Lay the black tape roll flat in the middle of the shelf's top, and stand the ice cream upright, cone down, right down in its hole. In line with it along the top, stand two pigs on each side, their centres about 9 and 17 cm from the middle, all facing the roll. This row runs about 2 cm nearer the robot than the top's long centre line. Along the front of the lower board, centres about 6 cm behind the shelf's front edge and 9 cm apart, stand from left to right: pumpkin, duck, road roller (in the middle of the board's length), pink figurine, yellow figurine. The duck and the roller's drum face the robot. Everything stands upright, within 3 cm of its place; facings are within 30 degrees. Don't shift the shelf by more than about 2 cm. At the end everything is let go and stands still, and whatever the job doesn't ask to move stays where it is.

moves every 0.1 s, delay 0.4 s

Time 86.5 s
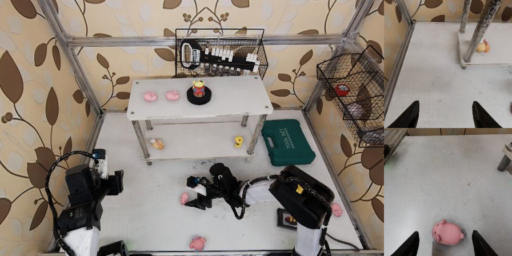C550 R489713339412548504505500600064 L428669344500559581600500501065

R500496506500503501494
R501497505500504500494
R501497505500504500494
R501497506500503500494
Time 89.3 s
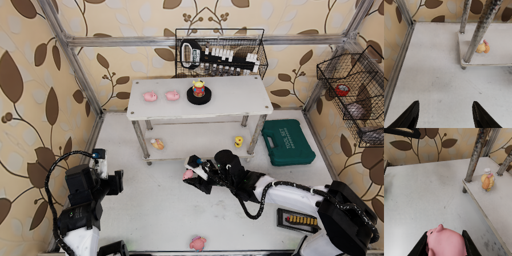C550 R492678346414541531531495595038 L428669344500559581600500501065

R537446527496528497500
R539450534496530497500
R543453540496532498500
R544464553495534498500
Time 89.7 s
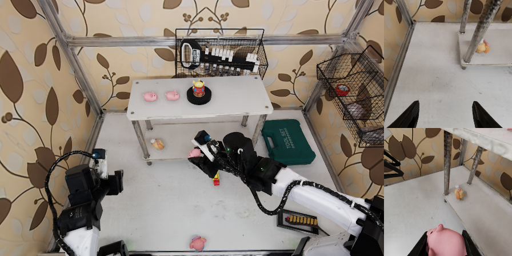C550 R499649353424538552555495584038 L428669344500559581600500501065

R542479562493534498500
R538498570490533497500
R535509572490531497500
R530517567490527497500
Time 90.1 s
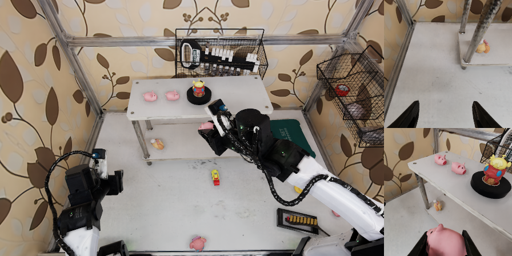C550 R509626361437533570573497568038 L428669344500559581600500501065

R527522560490524497500
R520524549491518497500
R515524541493514497500
R510529528493509496500
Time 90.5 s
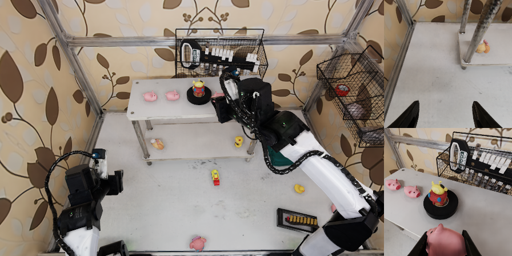C550 R519618383461535585591502541038 L428669344500559581600500501065

R506531519493506496500
R504527512494504496500
R502521509495503497500
R501520509496503496500
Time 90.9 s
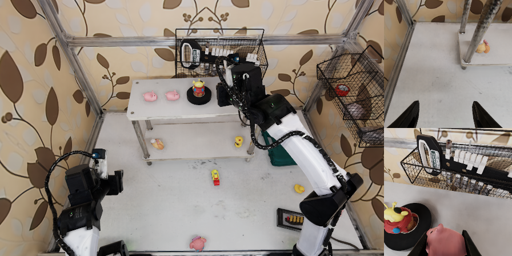C550 R525621397476539589597503525038 L428669344500559581600500501065

R501520509496503496500
R501520509496503496500
R501520509496502497500
R500517508496502497500
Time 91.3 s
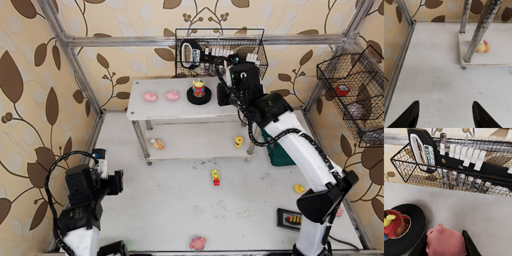C550 R526623399478541588597503523038 L428669344500559581600500501065

R501510505498501498500
R502503502
R501496499
R501495499
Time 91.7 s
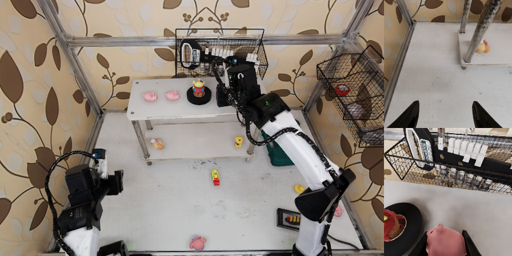C550 R525626400480544588598502521038 L428669344500559581600500501065

R501495499
R500495499
R500495499
R500495499
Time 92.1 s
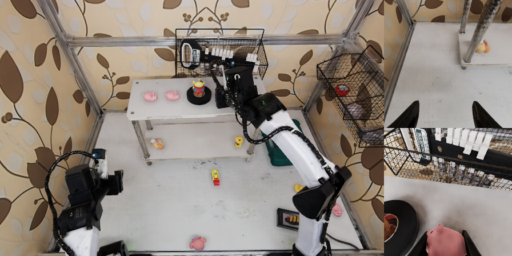C550 R526629402482546587598500520038 L428669344500559581600500501065

R500495499
R500495499
R501495499
R501502498499500500500
R501509498498500499500
R501512498497500499500
R501514498497500498500
R501509498498500499526
R501505498499500499526
R501502498499500500515
R502501498
R501501498
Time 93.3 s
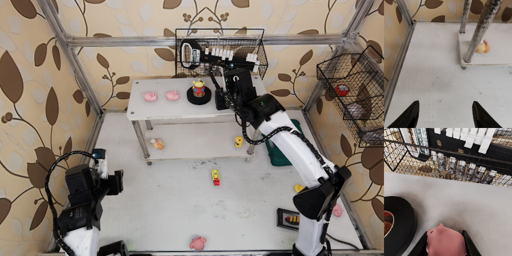C550 R526632402483548586598499520049 L428669344500559581600500501065

R501501498
R501485498503500502500
R501470499506500504500
R501457499509500506500
R500449499511500507500
R502471484507502504500
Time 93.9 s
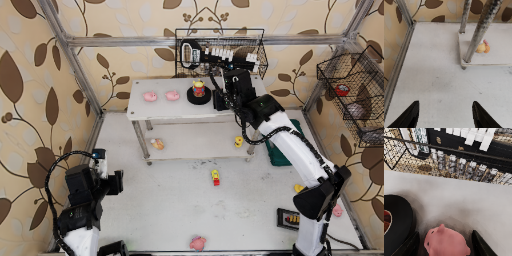C550 R526632401483548586598499520063 L428669344500559581600500501065

R502494469502504500500
R504512447498506498496
R501511432499507499500
R496516428501505501494
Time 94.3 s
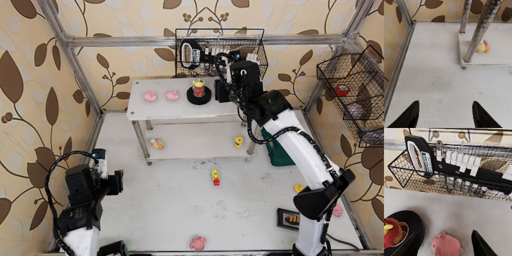C550 R527619401480538590598504520063 L428669344500559581600500501065

R493521432501504503494
R489540448499503503494
R485555462497502503500
R484571480495502502500
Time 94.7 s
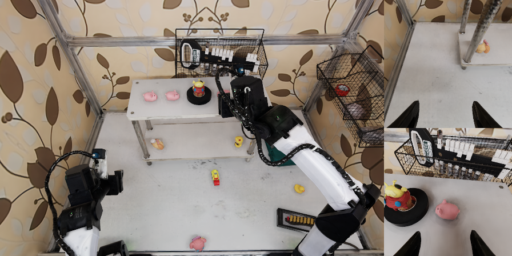C550 R528622383484540590599501517059 L428669344500559581600500501065

R484576490495502502500
R486575499495502503500
R486573502496502505500
R486572505497502505500
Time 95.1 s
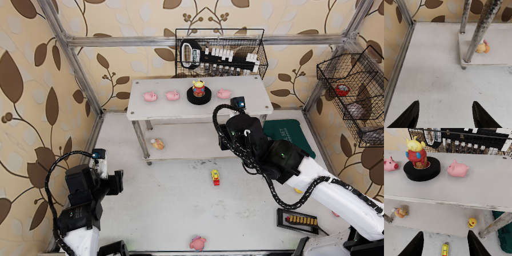C550 R525639362483543588598502518053 L428669344500559581600500501065

R485576507496501505500
R486577507495501503500
R488575505495500502500
R490564504496500501500
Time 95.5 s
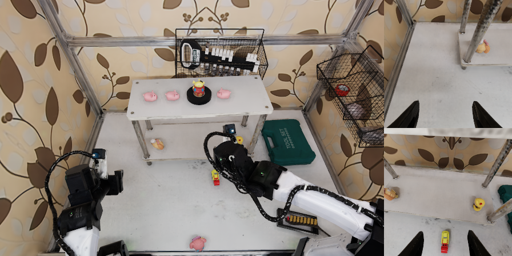C550 R524662361485549586599502516053 L428669344500559581600500501065

R493557505496500501500
R496548504496500499500
R500545503495500497500
R500532501496500497500
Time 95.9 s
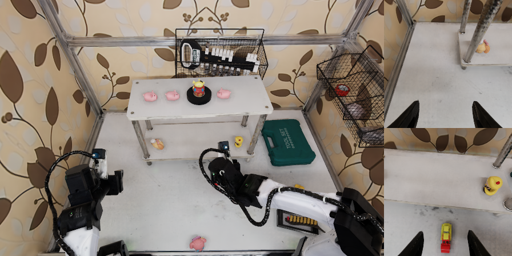C550 R523686362487554583599501514053 L428669344500559581600500501065

R500522500496500498500
R499514499497500499500
R500513499497500499500
R500513499497499498500
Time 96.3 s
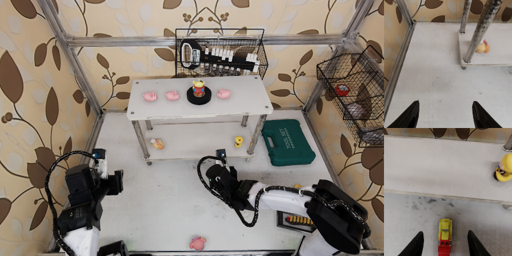C550 R523699363489557581599500514053 L428669344500559581600500501065

R500514498497499498500
R500513498497499498500
R500510498
R501506499
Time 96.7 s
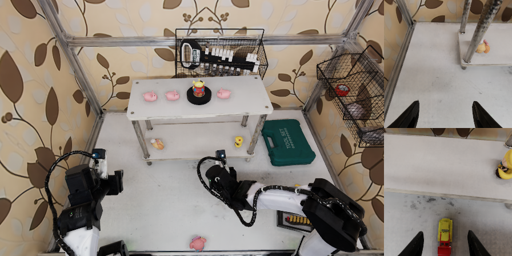C550 R523700363489557581599501514053 L428669344500559581600500501065

R501502499
hold
hold
hold
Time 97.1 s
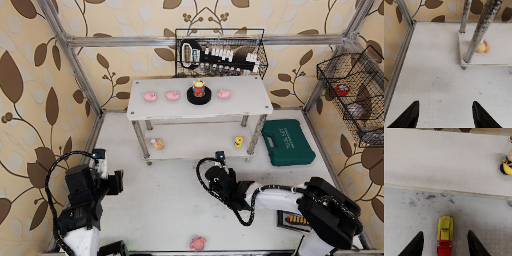C550 R522703363489559580599500514053 L428669344500559581600500501065

R496507507502503502500
R491514514504505504500
R492526517503505503500
R495528518503505502500
R498522516503504502500
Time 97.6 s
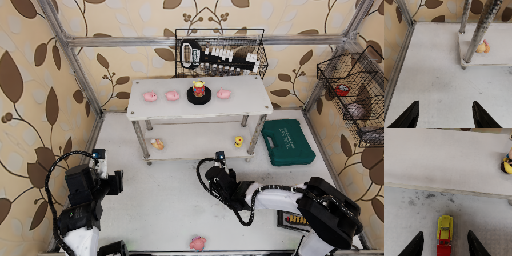C550 R522704363489559580599500514053 L428669344500559581600500501065

R500518513503503501500
R499506509503502501495
R499497506503502501495
R499494504502501500490
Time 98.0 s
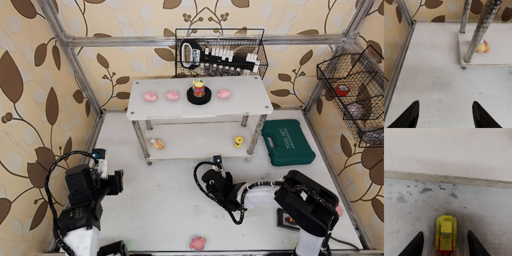C550 R522716365492561578599499512053 L428669344500559581600500501065

R500494504502501500490
R500494504502501500490
R500494504502501500490
R499494503502501500490
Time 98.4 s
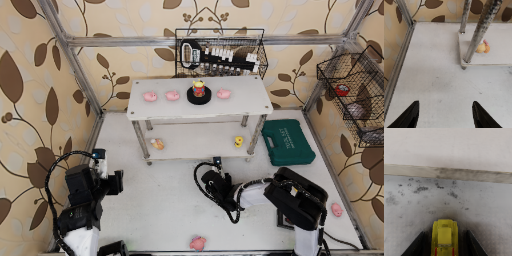C550 R522720367492561579599499510045 L428669344500559581600500501065

R499494503502501500490
R499494503502501500490
R499494503502501500490
R499495503502501500495
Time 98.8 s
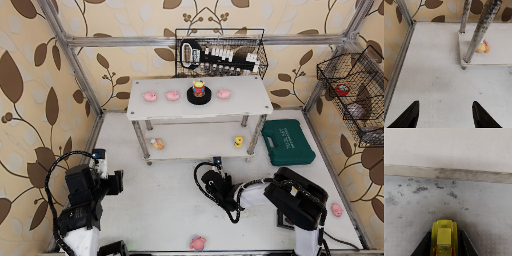C550 R522720367492561579599499510030 L428669344500559581600500501065

R498495503502501501495
R498483502503501503495
R498472501505500506505
R496455504505500506500
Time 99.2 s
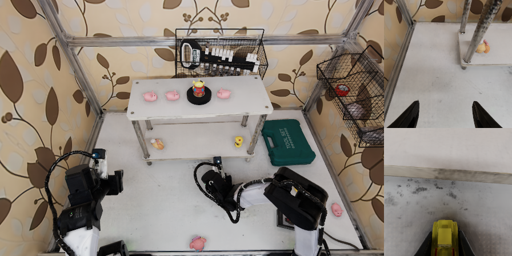C550 R522720367493560579600499509028 L428669344500559581600500501065

R494444507505500505500
R486447520502501500500
R480455531499501496500
R476471540496501494500
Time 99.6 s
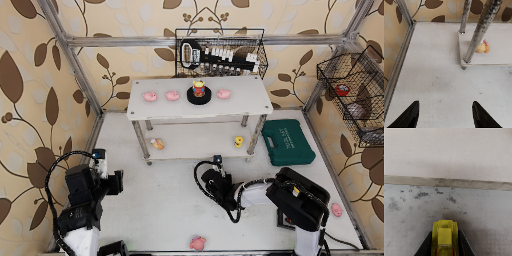C550 R521715368492558581600501509028 L428669344500559581600500501065

R478491543494501493500
R483513537491501491500
R485522532491500492500
R487522524492499494500
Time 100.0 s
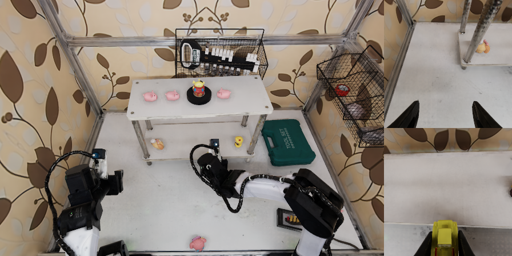C550 R514693377489550586599509508028 L428669344500559581600500501065

R486520521494499496500
R490523512494498496500
R494526505494498496500
R498524499494497496500
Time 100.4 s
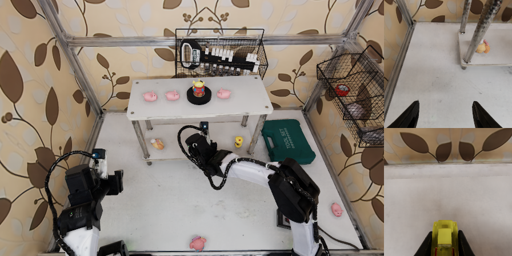C550 R506691392494552585600505503028 L428669344500559581600500501065

R499518498495497497500
R498512499496497498500
R498511499496497499500
R498511499497497499500
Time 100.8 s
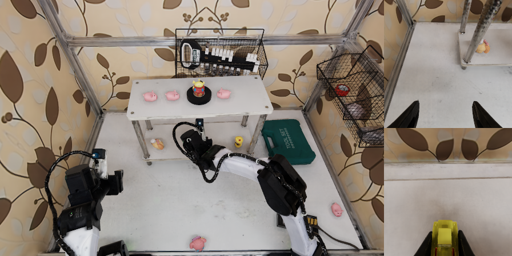C550 R504694396497555584600503502028 L428669344500559581600500501065

R497511499497497499500
R497510499497498499500
R498508499
R499504499
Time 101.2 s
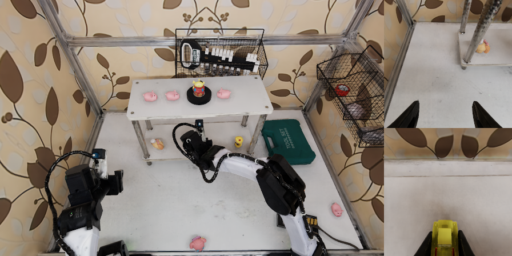C550 R504696396497556583600502503028 L428669344500559581600500501065

hold
R500498500
R500497500
R500498501
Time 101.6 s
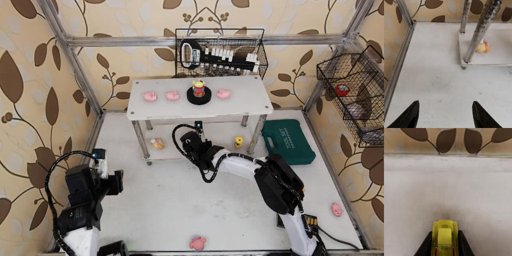C550 R503699396496558581600501504028 L428669344500559581600500501065

R500498501
R500498500
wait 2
R502507499499500499500
R502515498499500498500
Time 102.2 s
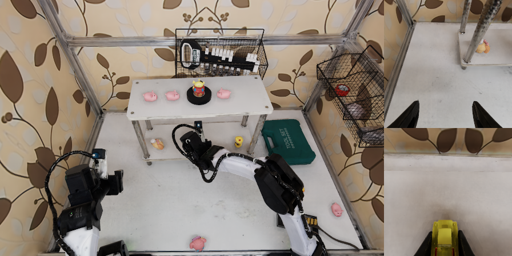C550 R503698396496558581600501505028 L428669344500559581600500501065

R502517498498500498500
R502520498498500497500
R502518498498500498523
R502513498499500498523
R502509498499500499514
R502509498
R502509498
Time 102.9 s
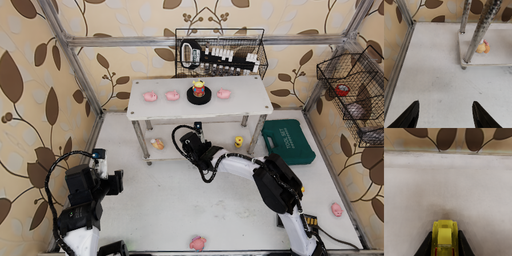C550 R503701396496559581600500505036 L428669344500559581600500501065

R502509498
R502494498501500501500
R502479499503500503500
R501463499506500506500
R500447500508500508500
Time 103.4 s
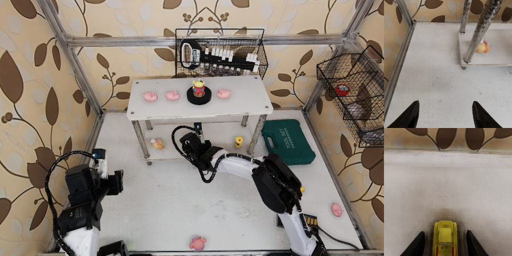C550 R503701396496559581600500505050 L428669344500559581600500501065

R496451490507493508500
R491460480505485507500
R486473456502471505500
R478480438501459504500
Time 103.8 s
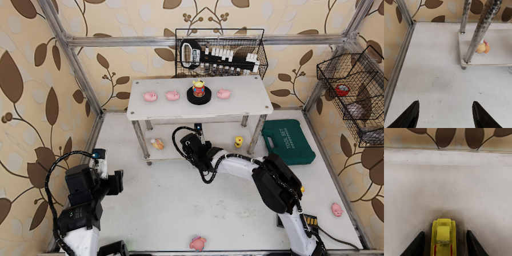C550 R504700395496559581600500505050 L428669344500559581600500501065

R479481424501454503509
R476476418502452505509
R477476415504452505508
R480480413504453505500
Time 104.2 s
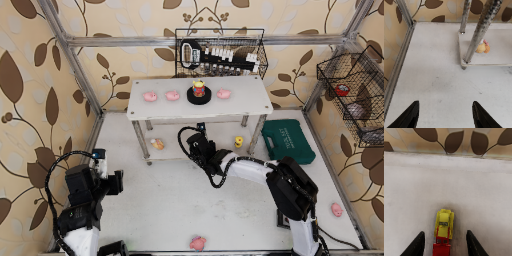C550 R506696385480560578597503523050 L428669344500559581600500501065

R484484412505454505500
R486486411506454506500
R490487411506455508500
R492488410507455509500
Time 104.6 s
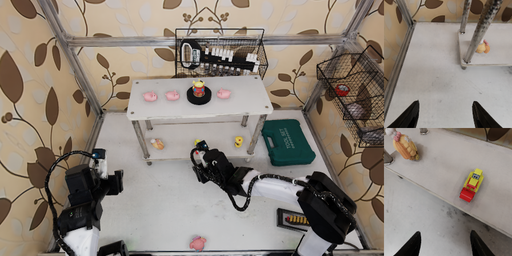C550 R504695360449561560578504562061 L428669344500559581600500501065

R495489411507456510500
R498489413507457510500
R500489421506461511500
R501489428506464511500
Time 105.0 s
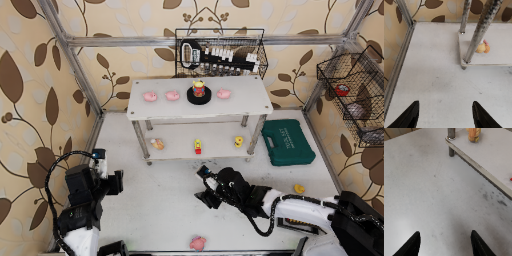C550 R504696334427559535546504589061 L428669344500559581600500501065

R499492443505472511500
R497494455505478511500
R496501469502485507500
R496506478500490504500
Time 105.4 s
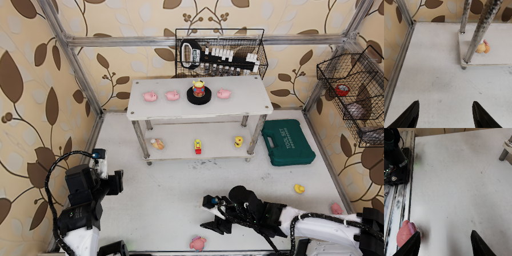C550 R506697310415553508510502599061 L428669344500559581600500501065

R496503486500493503500
R497499489500495502500
R498493491500495503500
R497492492500496504500
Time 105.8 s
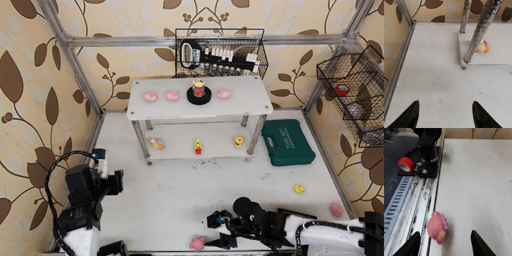C550 R506699301413550496495500600061 L428669344500559581600500501065

R497492492500496504500
R498492492500496503500
R499494493500497502500
R499495495500498502500
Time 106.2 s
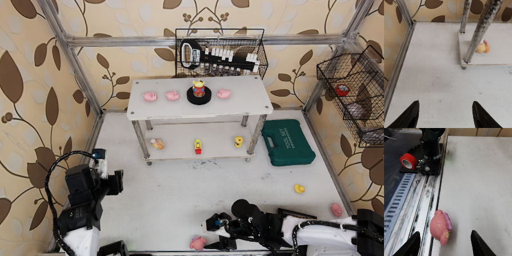C550 R506701300414550494493501600061 L428669344500559581600500501065

R500497497
hold
hold
hold
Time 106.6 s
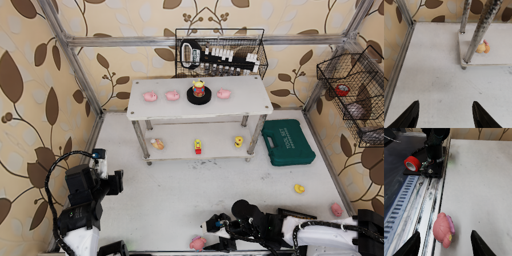C550 R505700298413548492491500600061 L428669344500559581600500501065

hold
hold
hold
hold
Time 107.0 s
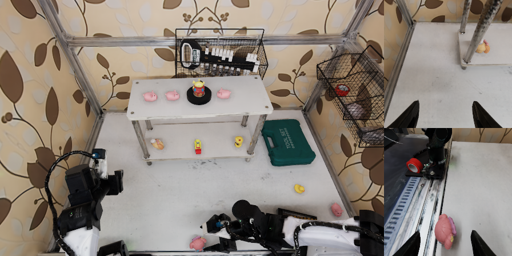C550 R505699298412548491490500600061 L428669344500559581600500501065

hold
R489499504502501506500
R478499506505502511500
R476516504503501507500
R480530502501502502500
R486532502500502499500
R491531501499502497500
R494515503500502499495
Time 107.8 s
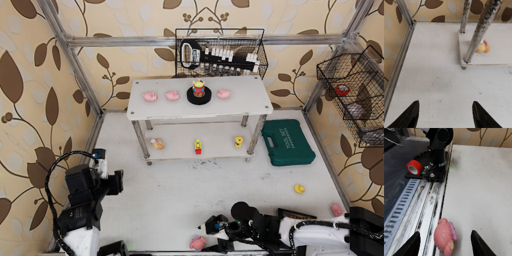C550 R502701297411545491489498599061 L428669344500559581600500501065

R496503504500503501495
R497497505501503501491
R498499504500503500491
R499500504500502500491
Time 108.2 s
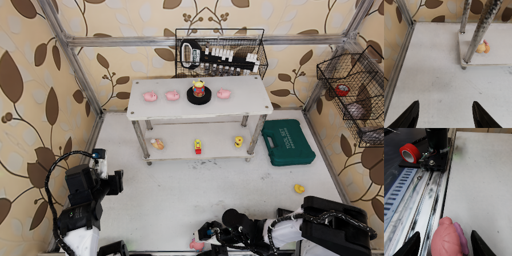C550 R499713295413549489487501599060 L428669344500559581600500501065

R499500504500502500491
R499500504500502500491
R499501503500502500491
R500501502500501499491
